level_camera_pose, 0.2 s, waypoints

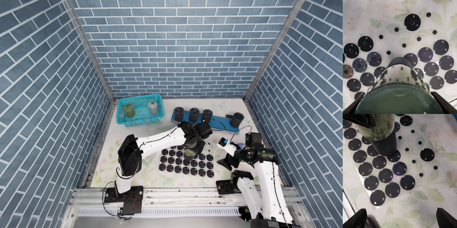R 274 734 301, -50 80 34, 56 0 83, 86. L 107 727 357, 15 95 27, 85 1 -52, 78. Camera 883, -1 78 63, 100 1 0
R568684325450580534556500583086 L527682339515595527585501448078

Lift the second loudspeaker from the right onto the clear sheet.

R568684325450580534557500583087 L527682339515595526585501448066
